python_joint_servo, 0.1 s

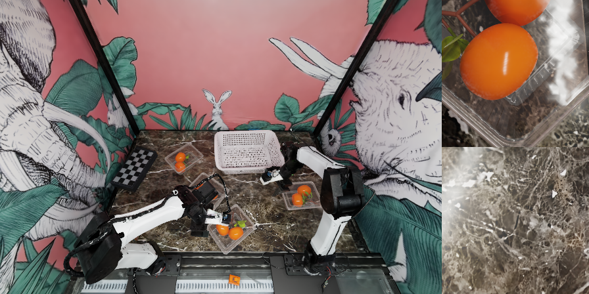R joints 7 109 80 -71 -31 -108, 299 -178 95, -21 49 -85, 93 38 -1, 80. L joints -47 75 47 -52 13 49, 129 102 87, -5 -29 -96, -99 14 2, 80. Camera -122 61 882, 64 -1 -77, 0 -100 1
right.servo_j([0.130, 1.899, 1.389, -1.235, -0.533, -1.888])
right.gripper.move(0.080)
left.servo_j([-0.816, 1.301, 0.815, -0.903, 0.219, 0.854])
left.gripper.move(0.080)

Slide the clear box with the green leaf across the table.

left.servo_j([-0.809, 1.338, 0.723, -0.737, 0.220, 0.862])
